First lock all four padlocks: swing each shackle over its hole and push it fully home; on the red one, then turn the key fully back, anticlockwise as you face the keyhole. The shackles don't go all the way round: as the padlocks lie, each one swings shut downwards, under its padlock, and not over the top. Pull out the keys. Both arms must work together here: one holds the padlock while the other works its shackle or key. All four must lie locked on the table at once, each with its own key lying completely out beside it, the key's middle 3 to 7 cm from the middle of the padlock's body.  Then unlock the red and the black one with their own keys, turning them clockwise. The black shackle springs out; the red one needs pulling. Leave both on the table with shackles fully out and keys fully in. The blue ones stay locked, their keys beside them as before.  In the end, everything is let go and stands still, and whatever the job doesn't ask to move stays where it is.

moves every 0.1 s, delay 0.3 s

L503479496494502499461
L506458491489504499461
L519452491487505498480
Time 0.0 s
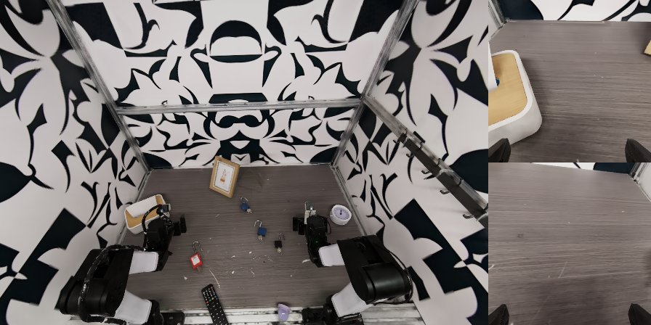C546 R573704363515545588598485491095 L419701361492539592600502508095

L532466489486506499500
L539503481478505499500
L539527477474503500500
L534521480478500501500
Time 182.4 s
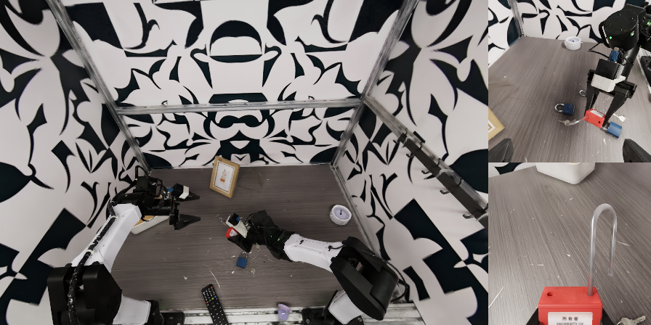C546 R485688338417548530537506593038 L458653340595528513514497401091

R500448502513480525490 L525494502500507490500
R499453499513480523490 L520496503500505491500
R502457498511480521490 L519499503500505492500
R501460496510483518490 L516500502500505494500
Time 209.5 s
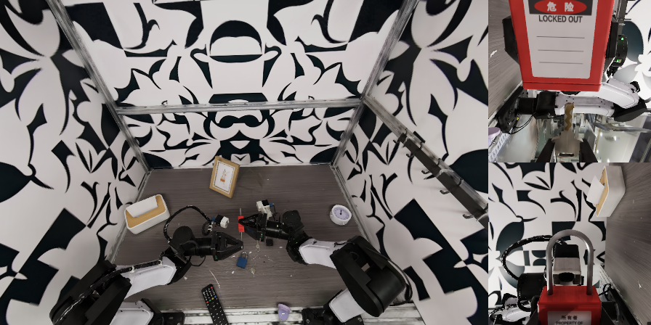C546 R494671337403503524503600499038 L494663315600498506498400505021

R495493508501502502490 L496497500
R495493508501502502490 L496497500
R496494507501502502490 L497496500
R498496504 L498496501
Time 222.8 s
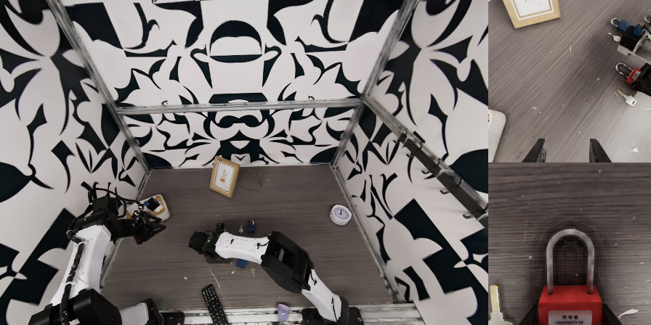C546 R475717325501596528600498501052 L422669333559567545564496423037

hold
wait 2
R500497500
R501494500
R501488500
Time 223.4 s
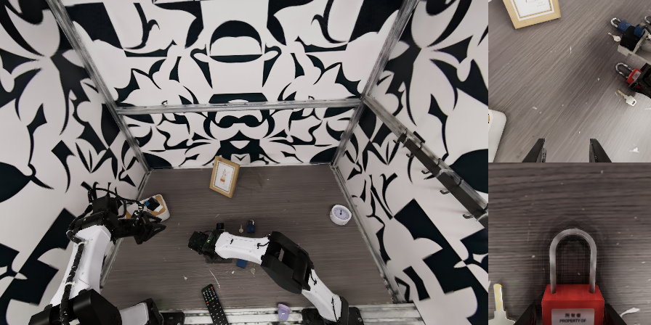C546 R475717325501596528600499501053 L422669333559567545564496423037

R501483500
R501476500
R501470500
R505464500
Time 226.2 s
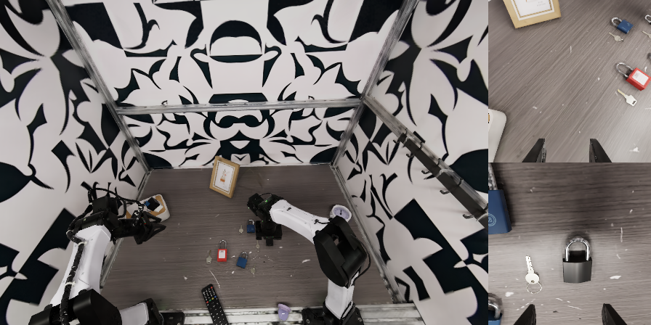C546 R525704338505600504600495499053 L422669333559568545564496423037

R504502497498498505500
R502501496499499504500
R500499495499499504500
R500499495499499504500
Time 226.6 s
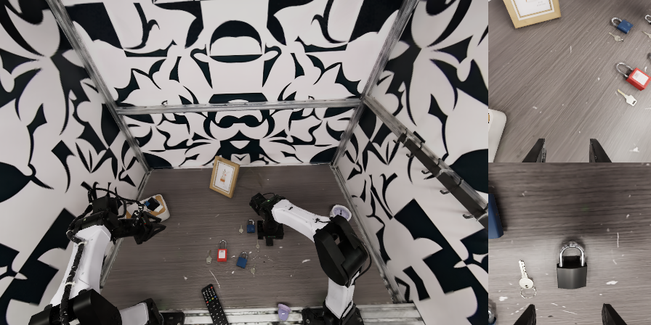C546 R527706339504600503600496500053 L422669333559568545564496423037

R500499495499499504500
R500499495499499504500
R500497496499499503500
R499495499500499503500
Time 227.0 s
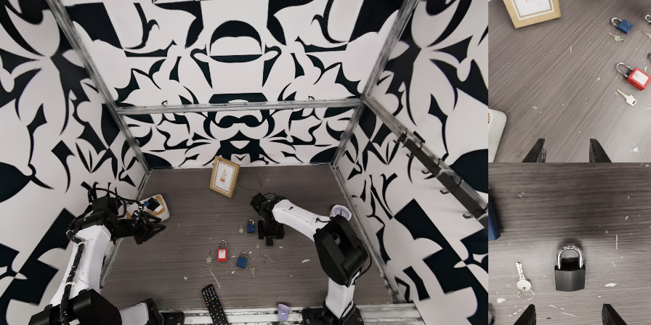C546 R527706339503600502600497500053 L422669333559568545564496423037

R499496500
hold
hold
hold
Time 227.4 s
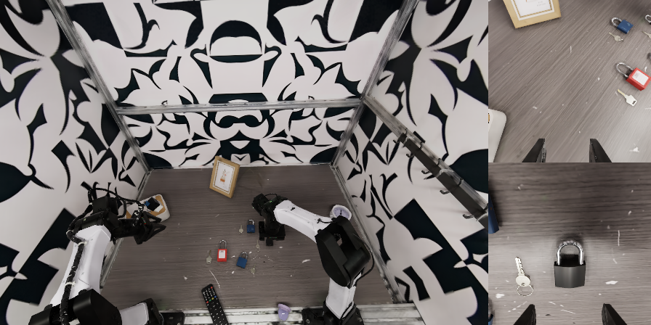C546 R527706338501600502600499501053 L422669333559568545564496423037

hold
R501509501500501499500
R502517501
R502522501500502499500
R501524502
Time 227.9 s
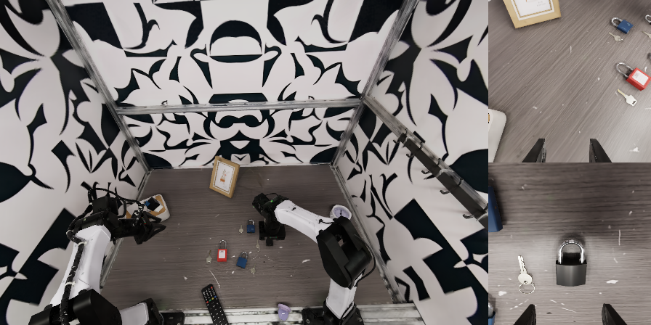C546 R527706338500600502600500501053 L422669333559568545564496423037

R500522503
R499519503
R500518502
R500517501
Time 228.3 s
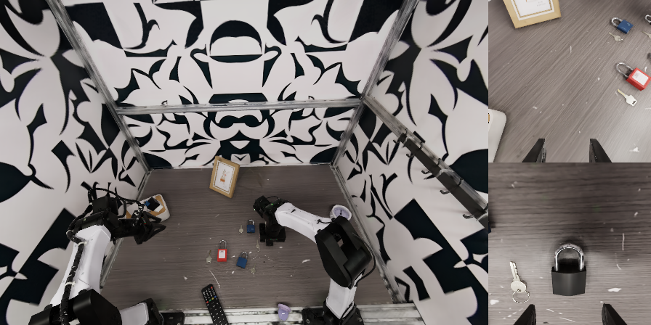C546 R528710337500600503600500501053 L422669333559568545564496423037

R501518500
R501518499
R501518500
R501518500
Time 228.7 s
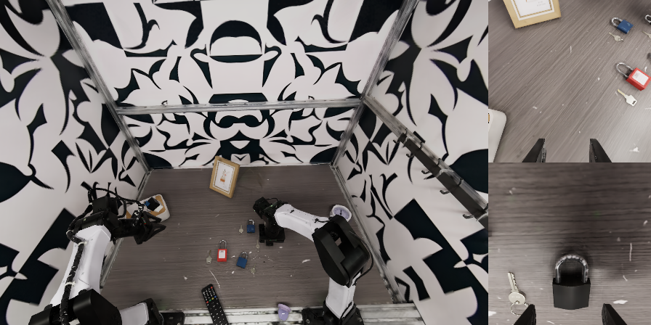C546 R527712338499600504600501501053 L422669333559568545564496423037

R501516499
R502513499
R502511499
R502510499
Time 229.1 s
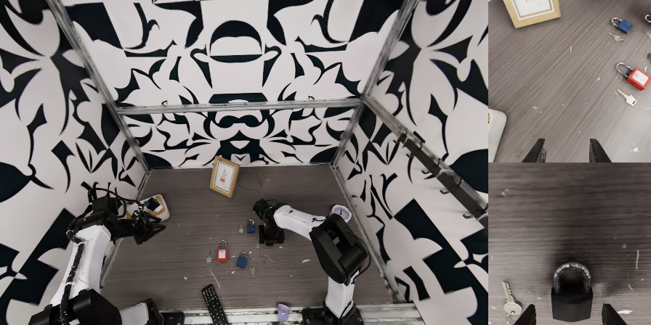C546 R527715338499600504600501501053 L422669333559568545564496423037

R502510498498502498500
R502510498498502498500
R502509498498502498500
R502505499
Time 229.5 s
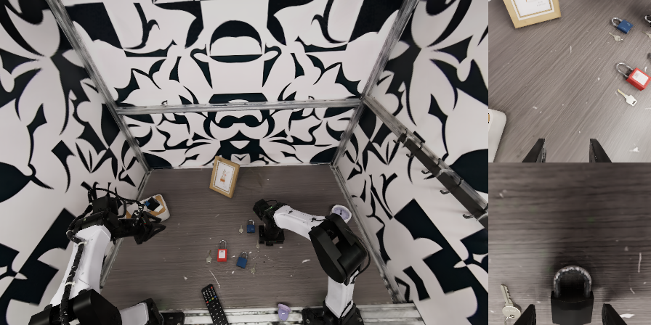C546 R527716338499600504600501501053 L422669333559568545564496423037

hold
hold
hold
R501500500500500500460
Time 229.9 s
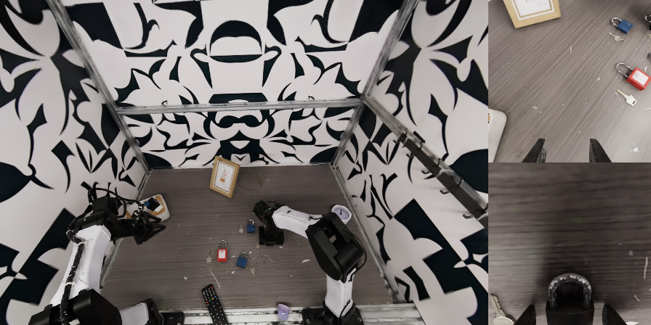C546 R527718338500600502600500500053 L422669333559568545564496423037

R500500500500500500460
R501500500500500500466
R500500500500500500470
R500500500500500500470
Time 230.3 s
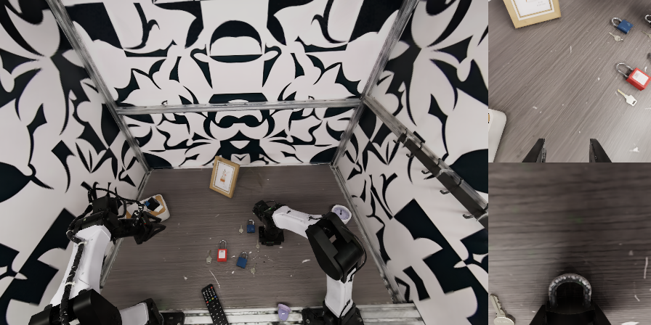C546 R527718338500600502600500500033 L422669333559568545564496423037

R501500500500500500470
R500498500 L514505499498496503494
R500496500 L529509498495492505494
R500494500 L540514497493489507494
R500493500 L528513500494488505500
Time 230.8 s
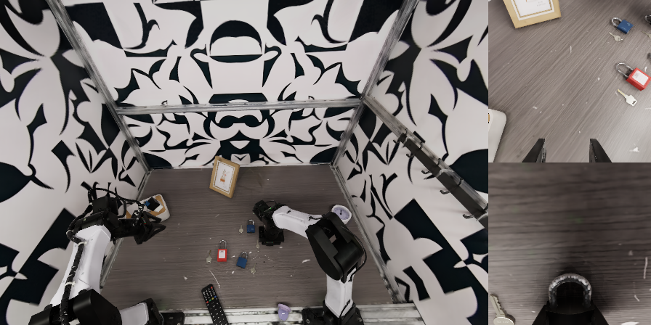C546 R527718338500600502600500500031 L422669333558568545564496423036

R500489500 L522516505493484505500
R500485500 L522519507492481506500
R500481500 L533520505492482508500
R500481501 L523515506495484506500
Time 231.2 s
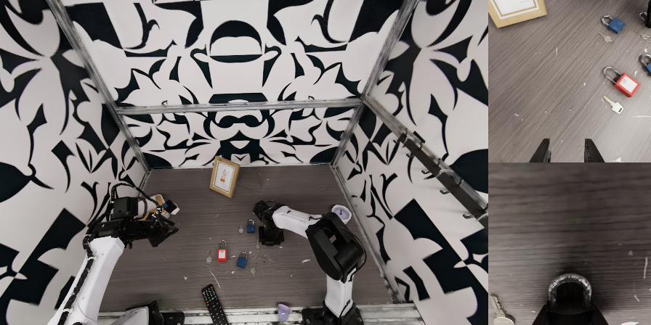C546 R527718338500600502600500500031 L435671331553573543566496425029

R498476504 L520514508495481506500
R496471506503500502490 L521515509495479507500
R495467506504499502490 L532518507493480507500
R495469506504499502490 L524515508495483506500
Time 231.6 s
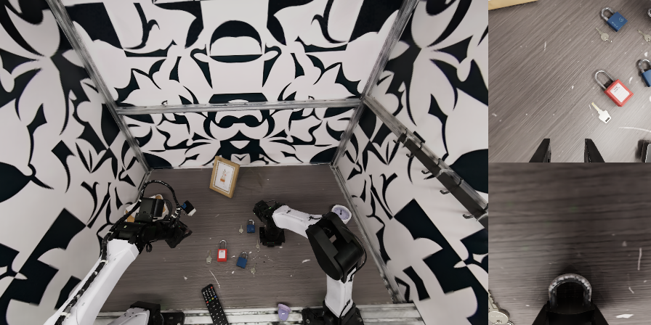C546 R529717336502600499600498499031 L447675330542581541575495434029

R498466505504499506490 L523510512497481505500
R500464504503499509490 L527506513498481505500
R501459504503499513490 L537507512497481505500
R498464503503498512490 L529508509497484504500
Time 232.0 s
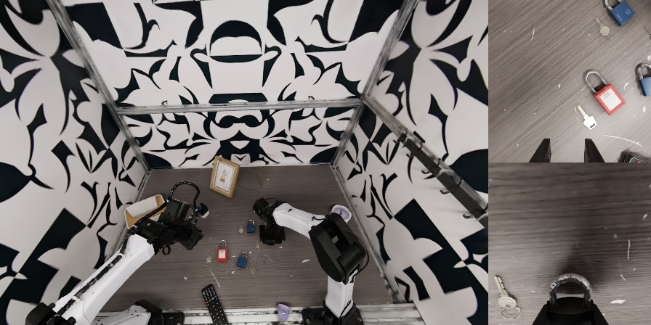C546 R528713337502600499600498499031 L457681329533587536580494441029

R503466501502497514490 L526510507496483505500
R508468499502496516490 L528511504495483505500
R516466499502496518490 L535513504493482506500
R511471496502495515490 L528513501494486505500
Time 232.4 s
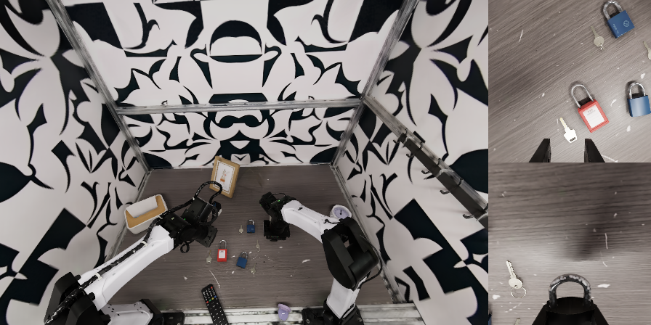C546 R531706338494600501600506496031 L469683330525591534587495451029

R510473495502494516490 L525514500494485505500
R511475495501493518490 L526514499493484505500
R515473494501493520490 L534515500492484506500
R511474496502494517490 L527515498493487506500
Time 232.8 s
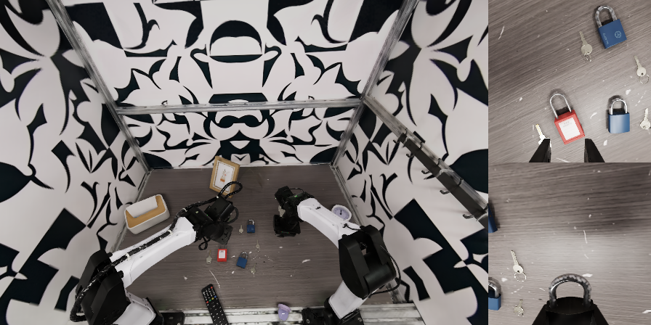C546 R538699340481598503598519495031 L482686331517594529593495463029

R508473494503493518490 L525517495492487506500
R508472494503492519490 L525517494491486506500
R512469494504493521490 L534518496490485506500
R509471496504493517490 L526519493491488505500
